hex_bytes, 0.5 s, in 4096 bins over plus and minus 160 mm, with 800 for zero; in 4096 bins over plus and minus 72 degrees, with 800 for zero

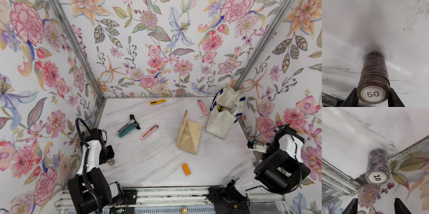R 616 791 259, 16 98 -12, 59 0 81, 49. L -308 825 268, 1 100 -1, 85 0 52, 38. Camera 899, 1 77 63, 100 -1 0

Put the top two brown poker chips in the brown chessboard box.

8008008008008008007CA80E7FE6587FC8057FFB2E
